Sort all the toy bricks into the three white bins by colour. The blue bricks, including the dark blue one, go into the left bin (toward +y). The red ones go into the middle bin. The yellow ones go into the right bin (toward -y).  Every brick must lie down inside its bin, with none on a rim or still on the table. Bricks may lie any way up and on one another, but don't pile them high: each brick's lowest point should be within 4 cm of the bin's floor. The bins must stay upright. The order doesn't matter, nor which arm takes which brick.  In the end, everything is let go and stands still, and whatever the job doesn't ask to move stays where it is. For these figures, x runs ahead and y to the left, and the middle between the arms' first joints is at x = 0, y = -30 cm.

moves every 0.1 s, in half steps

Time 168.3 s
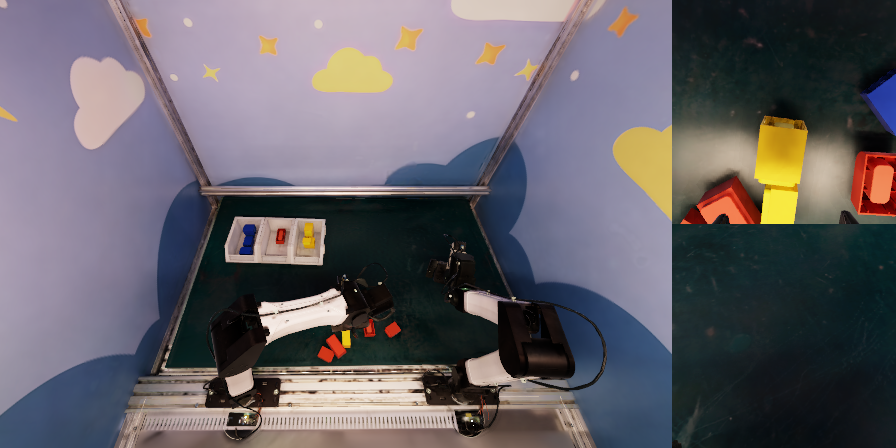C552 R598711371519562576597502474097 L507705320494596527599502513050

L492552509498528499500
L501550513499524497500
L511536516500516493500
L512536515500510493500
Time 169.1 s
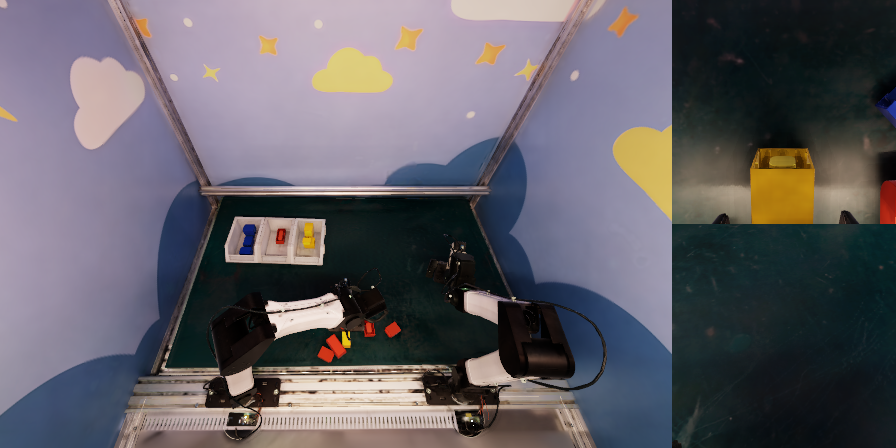C552 R598711371519562576597502474097 L507714323498596529600501502050

L500536504494504499500
L498536503494502499500
L498536503496502500500
L500532500494504501500
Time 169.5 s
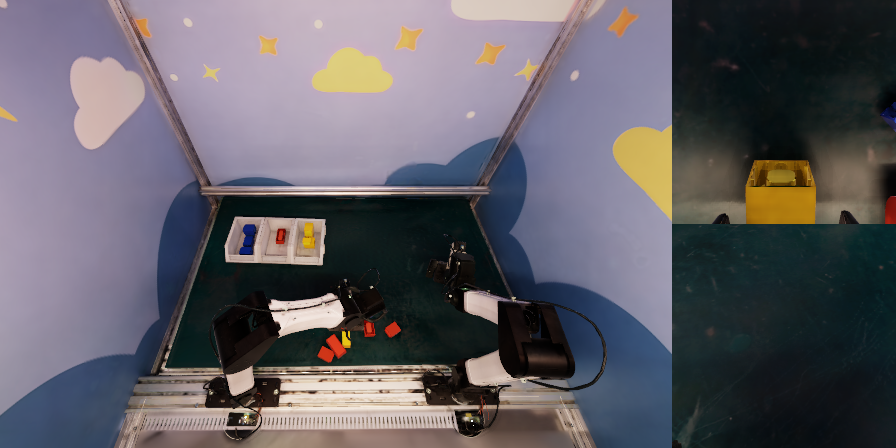C552 R598711371519562576597502474097 L507717324499596529600501502050

L498526499494504501500
L498522499494504501500
L498520499496502500500
L497520498494502501500
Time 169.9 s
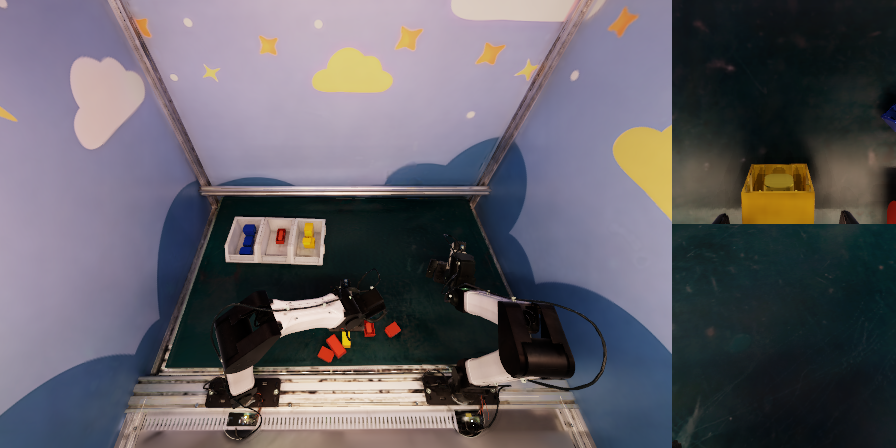C552 R598711371519562576597502474097 L507718324499596529600501501050

L497520498494502501500
L495518497494502501500
L498510496
L499504497
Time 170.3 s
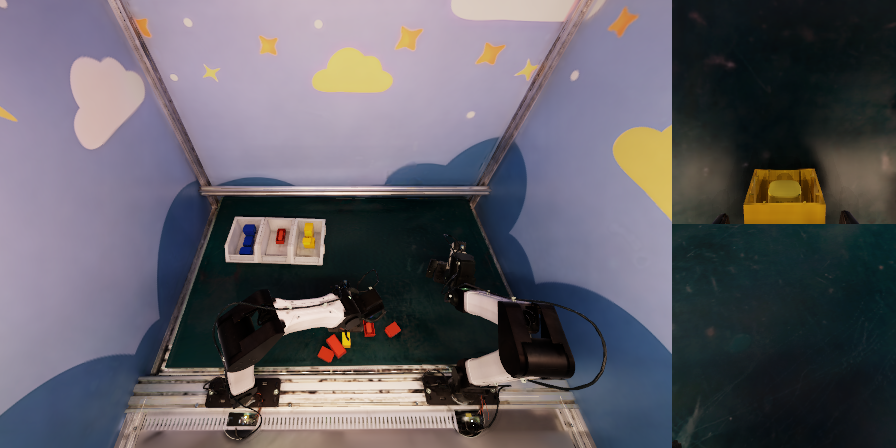C552 R598711371519562576597502474097 L507720323498596527600501501050

hold
hold
hold
hold
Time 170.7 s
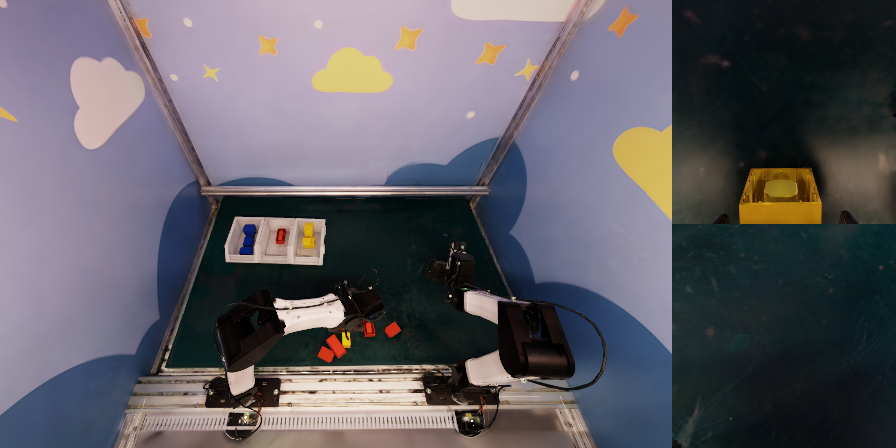C552 R598711371519562576597502474097 L507720323499596526600501500050

L498500499500500500460
L500500500500500500460
L500498500500500500468
L502498501500500500470
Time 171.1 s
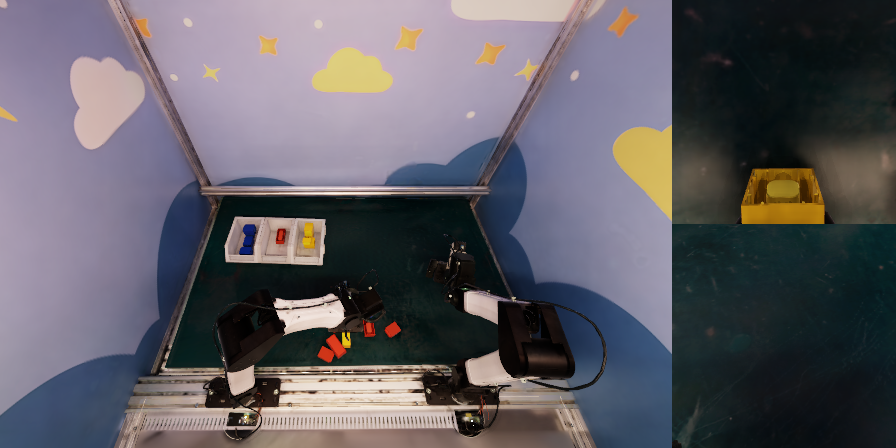C552 R598711371519562576597502474097 L507720323499596526600501500031

L502498501500500500470
L502498501500500500470
L500470507
L501440513
L499398528
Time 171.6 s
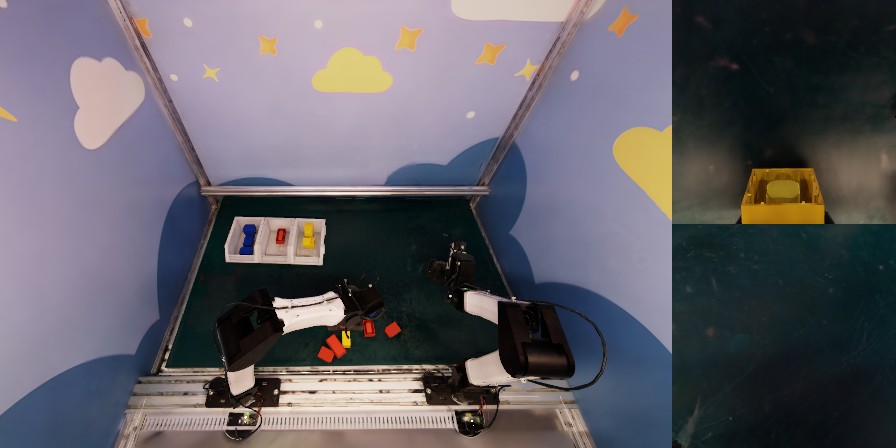C552 R598711371519562576597502474097 L507717324498597526600502501031

L497366538
L482358552
L467362557500504500490
L455394557498506503490
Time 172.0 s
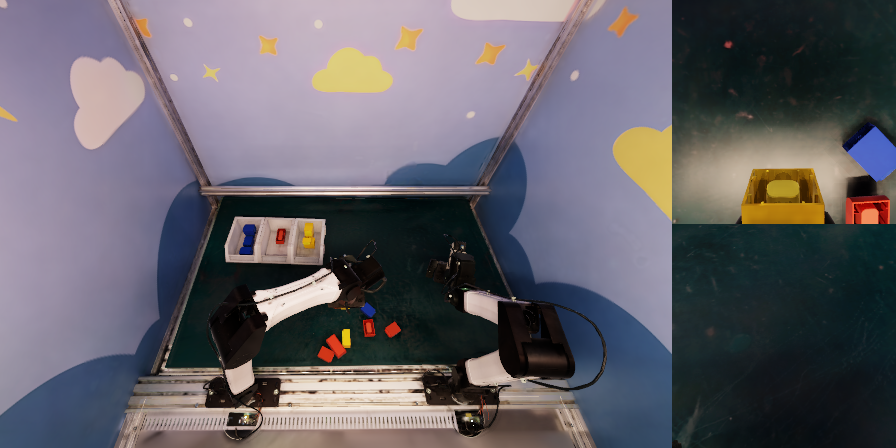C552 R598711371519562576597502474097 L506698336500596527600499503031

L453418553497508505490
L454438551495510504490
L458450556496510502490
L461462563497510501490
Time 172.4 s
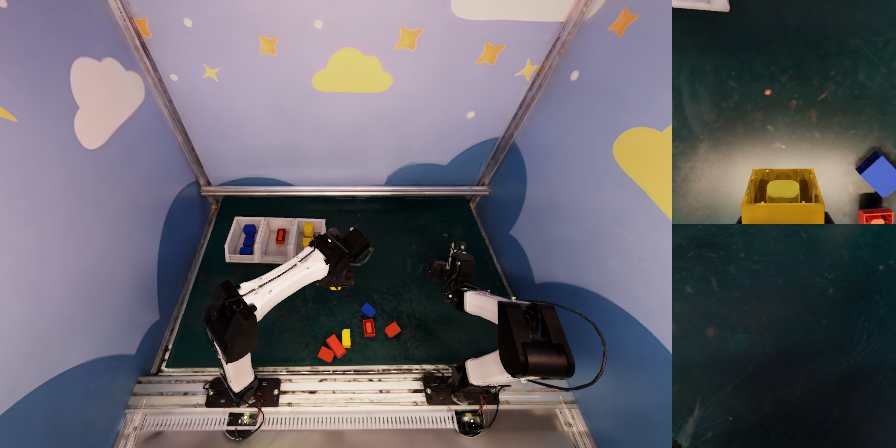C552 R598711371519562576597502474097 L499688346500596527600500502031

L461476565496510502490
L465484568496510502490
L465488570499510502490
L467490571500510500490
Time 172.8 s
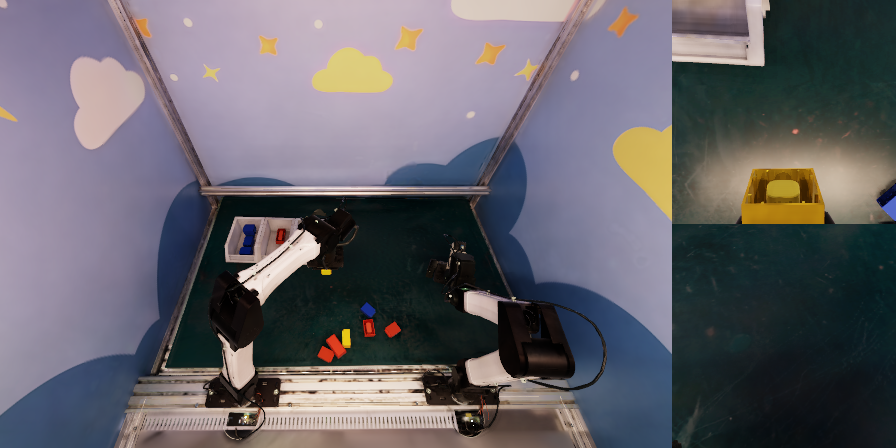C552 R598711371519562576597502474097 L491687358499597525600501501031

L467490571500510500490
L468490574501510498490
L468492574501510498490
L466492573501508498490
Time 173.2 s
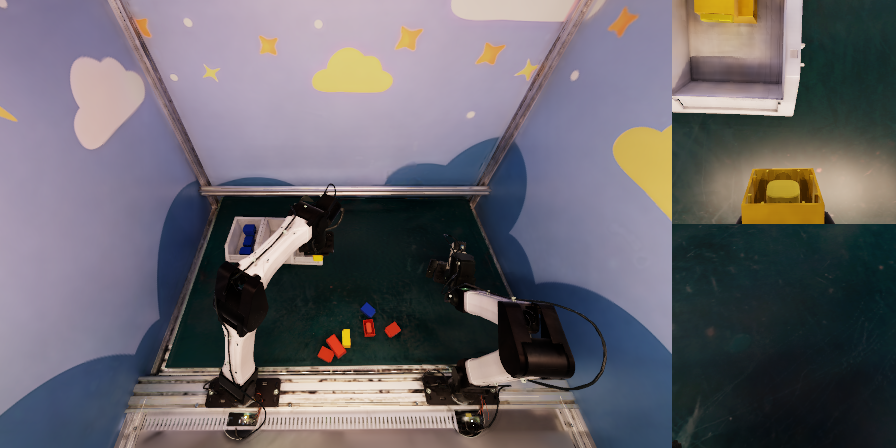C552 R598711371519562576597502474097 L485687371499597524600501500031

L467492576501508498490
L467494576501508498490
L467498576501508498490
L466508569500508500490
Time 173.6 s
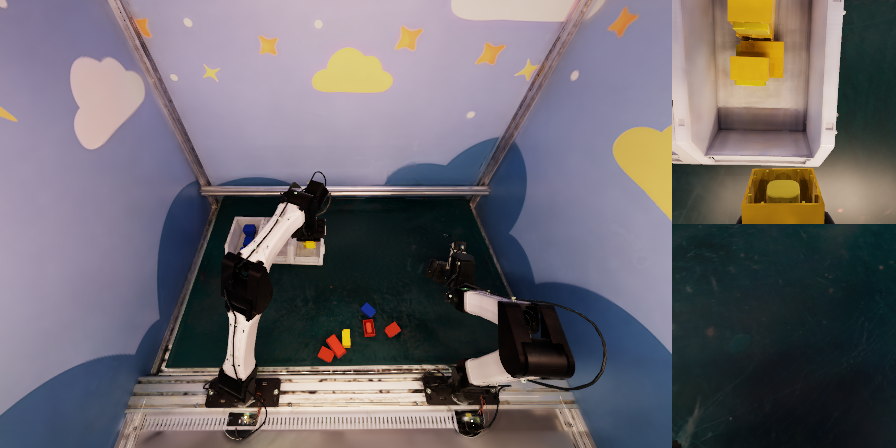C552 R598711371519562576597502474097 L478688384500597524600501499031

L468516567500508500490
L476538549498508499490
L485554535501508498490
L497568517502506497490
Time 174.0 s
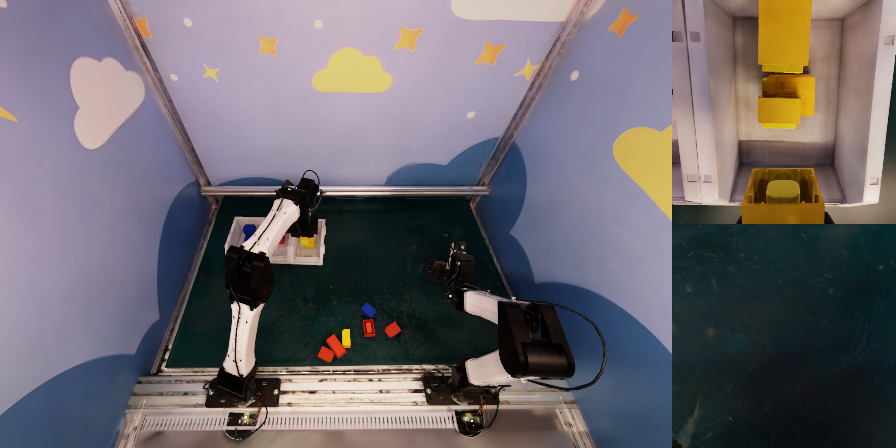C552 R598711371519562576597502474097 L472696390499598521600502497031

L505578510505506496490
L511568512509504496490
L513544520516502493490
L515524526519502493490
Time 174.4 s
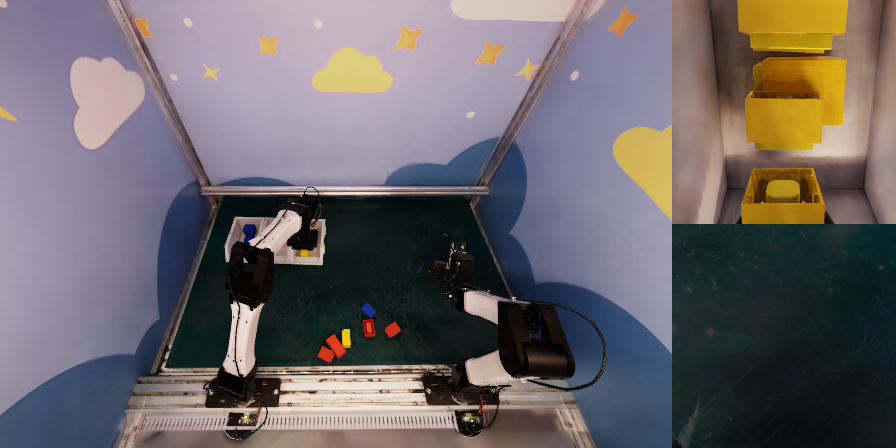C552 R598711371519562576597502474097 L471712388498599516600503496031

L515502526519502493490
L514496523516502493490
L513494520515500495490
L512498515512500496490
